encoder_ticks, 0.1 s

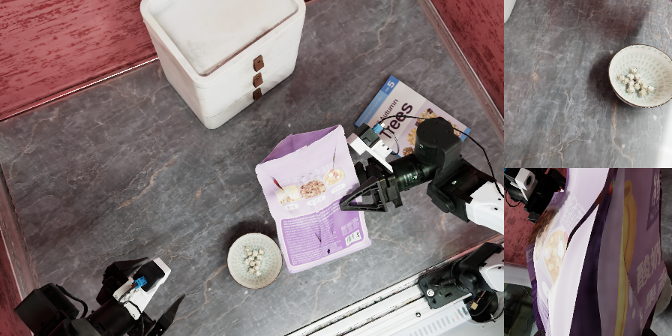R joints 13 75 33 19 -73 35, 246 -85 210, 5 99 -13, 55 -13 -82, 55. L joints 24 77 69 -83 48 91, 240 274 217, 28 -68 -68, -92 -39 1, 91. Camera 177 136 1018, 22 -11 -97, -40 -91 1
2199,2900,2424,2268,1219,2442,55,2317,2922,2828,1104,2589,3083,91

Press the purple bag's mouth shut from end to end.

2167,2912,2385,2364,1251,2319,14,2203,2925,2840,1166,2585,2991,92
